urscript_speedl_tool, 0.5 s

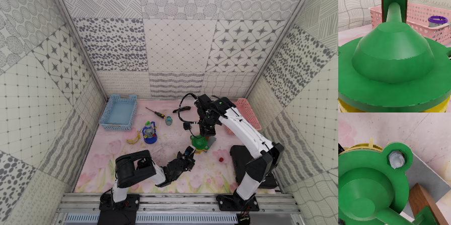R 186 660 400, -6 99 11, -1 -11 99, 22. L 147 765 347, 66 10 75, 75 1 -66, 4. Camera 886, 1 77 63, 100 -1 0

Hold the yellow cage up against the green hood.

speedl(in_tool([0.046, 0.009, 0.030, 0.07, -0.02, -0.27]), a=5) # right
rq_move(211) # right
speedl(in_tool([0.000, 0.000, 0.000, 0.00, 0.00, 0.00]), a=5) # left
rq_move(255) # left
